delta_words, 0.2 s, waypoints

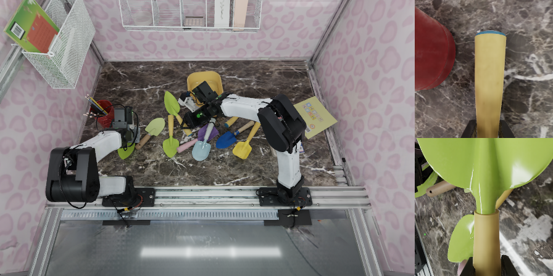R -101 798 469, -70 71 -4, 56 58 59, 23. L -356 852 460, -27 83 49, 96 27 7, 19. Camera 877, -1 89 46, 100 1 0

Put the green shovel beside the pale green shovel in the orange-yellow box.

R left 3 up 26 away 10 tipaway 12 ccw 5 tipleft 11 close 23 L right 11 up 58 away 19 tipaway 7 cw 1 tipright 1 close 19
